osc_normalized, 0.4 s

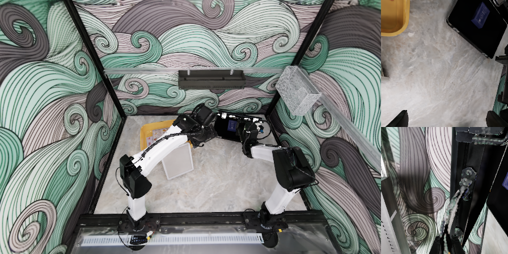R 503 -251 206, 99 -6 -13, -12 3 -99, 11. L 317 -24 271, 40 -35 -85, 22 -86 46, 79. Camera -135 60 891, 65 -1 -76, -1 -100 0

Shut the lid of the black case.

[-0.229, 0.066, -0.415, 0.043, 0.164, -0.001, 1.00, 0.000, 0.000, 0.000, 0.000, 0.000, 0.000, -0.74]
